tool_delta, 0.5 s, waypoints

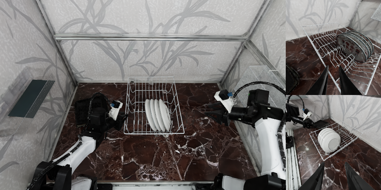R 313 587 402, -72 49 49, 57 1 82, 48. L -94 718 457, 61 39 69, 78 -15 -61, 26. Camera 882, 1 77 64, 100 -1 0

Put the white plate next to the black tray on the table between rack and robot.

R500500500500500500499 L525599529481493419499
